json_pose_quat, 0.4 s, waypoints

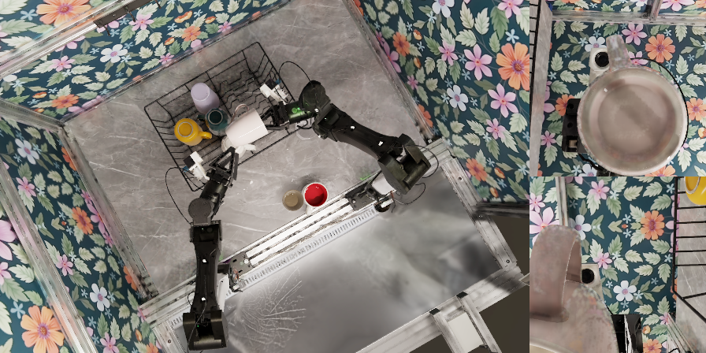R 361 -35 243, 20 98 -6, -2 -6 -100, 7. L 315 70 273, 58 -82 -2, 3 -1 100, 95. Camera 170 44 1216, 5 -2 -100, -48 -87 0
{"right": {"position": [0.361, -0.035, 0.243], "rotation": [0.681, -0.725, 0.079, -0.066], "gripper": 0.007}, "left": {"position": [0.315, 0.070, 0.273], "rotation": [0.668, 0.680, 0.223, 0.204], "gripper": 0.095}}

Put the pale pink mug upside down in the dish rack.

{"right": {"position": [0.361, -0.035, 0.242], "rotation": [0.680, -0.726, 0.082, -0.066], "gripper": 0.000}, "left": {"position": [0.363, 0.007, 0.280], "rotation": [0.685, 0.660, 0.216, 0.222]}}
